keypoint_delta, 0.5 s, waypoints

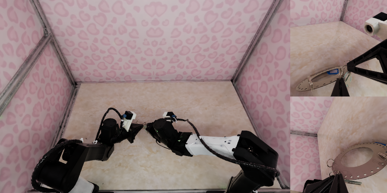R 9 743 434, -49 51 71, 54 81 -21, 1. L -34 755 433, 81 27 52, 59 -27 -76, 2. Camera 879, -1 77 64, 100 1 0

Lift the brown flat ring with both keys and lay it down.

R499497501500499500494492502 L500498501495499508500496501
